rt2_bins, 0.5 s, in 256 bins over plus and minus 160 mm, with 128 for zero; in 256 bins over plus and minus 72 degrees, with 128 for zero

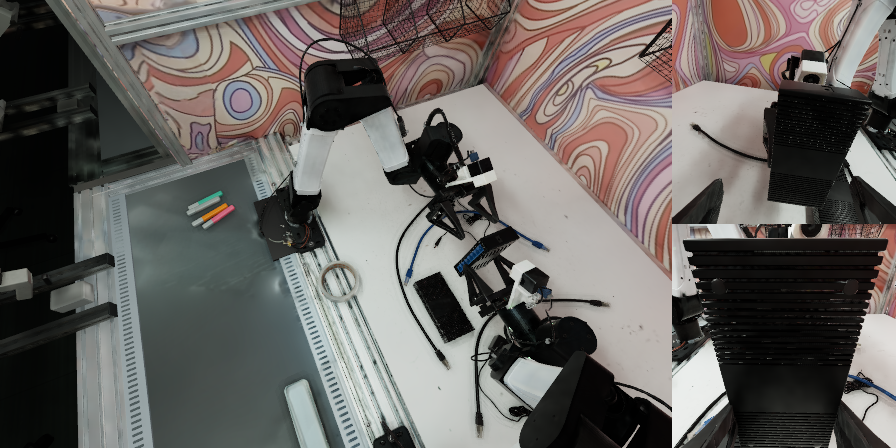R 293 -5 117, -1 100 -2, 100 1 -3, 67. L 311 62 153, 8 -100 -4, -98 -9 15, 91. Camera -62 -102 710, 18 44 -88, 92 -38 0

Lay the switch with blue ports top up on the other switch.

0 128 128 129 128 128 129 102 127 127 128 128 129 128 0
